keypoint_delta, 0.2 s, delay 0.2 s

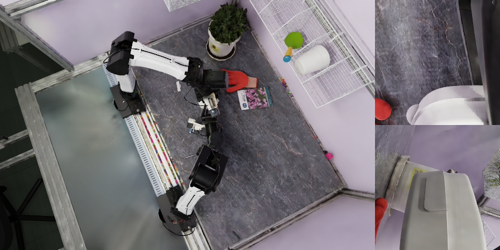R 101 853 257, -13 2 99, -33 -94 -2, 39. L 116 812 285, 37 93 -7, -90 33 -27, 23. Camera 941, 0 98 19, 100 0 0

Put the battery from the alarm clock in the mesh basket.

R500501500487462499512536501 L500505500511497504485507496
